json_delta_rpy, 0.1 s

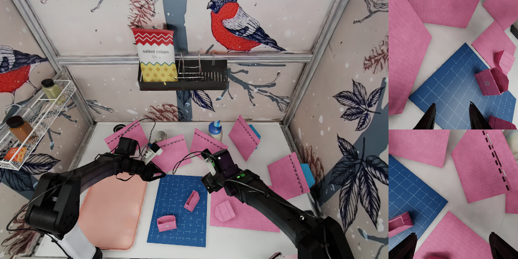R 330 -119 150, 59 21 -78, 57 -79 22, 91. L 354 115 103, 18 -74 -65, -71 -55 44, 43. Camera -86 -64 875, 67 4 -74, 4 -100 -2

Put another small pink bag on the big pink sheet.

{"right": {"position": {"x": -6.2, "y": 11.6, "z": -1.0}, "rotation": {"roll": -1.6, "pitch": 2.9, "yaw": 2.1}}, "left": {"position": {"x": 5.7, "y": 13.1, "z": 0.4}, "rotation": {"roll": -2.0, "pitch": 0.5, "yaw": 1.2}, "grip": 0.44}}
